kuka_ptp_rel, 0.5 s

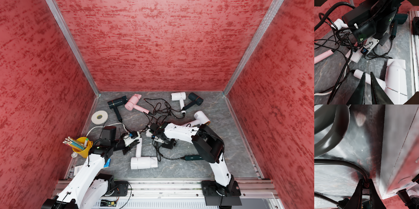R joints 52 123 85 -60 16 -19, 259 -50 16, 15 -28 -95, 94 -26 22, 15. L joints -8 53 27 -23 43 45, 219 158 140, 38 -74 -56, -91 -39 -10, 13. Camera -90 44 877, 62 0 -78, 0 -100 0

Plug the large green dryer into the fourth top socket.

R: PTP_REL {A1 5.05, A2 -9.32, A3 -6.26, A4 2.55, A5 6.59, A6 10.34}
R: GRIP(0.0)
L: GRIP(12.9)
